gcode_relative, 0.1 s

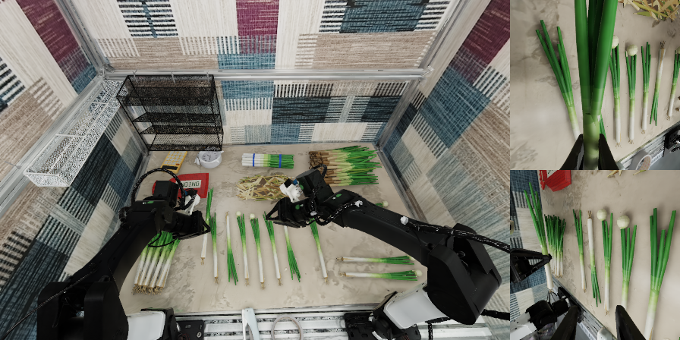R 286 -13 139, 12 73 -67, 2 -68 -74, 36. L 270 210 111, 18 -50 -85, -2 -86 50, 13. Camera -45 51 798, 63 -1 -78, -4 -100 -1

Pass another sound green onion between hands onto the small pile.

T1 G91 G1 X6.7 Y-4.8 Z-4.1 A-5.2 B0.5 C0.8 S36.1
T2 G91 G1 X-4.0 Y24.3 Z-4.2 A6.6 B-0.5 C-0.1 S10.9
